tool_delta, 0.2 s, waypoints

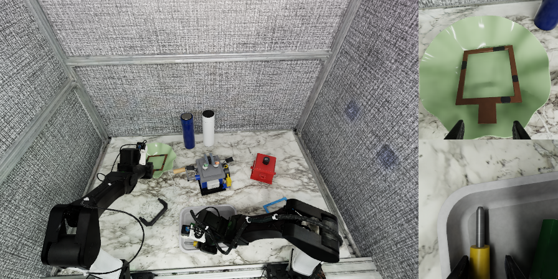R -47 862 251, -55 84 6, 10 0 99, 34. L -288 754 535, 4 70 72, 100 0 -6, 44. Camera 885, 0 73 68, 100 1 0

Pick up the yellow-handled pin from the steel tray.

R494501502500500501499 L500500500500500500500
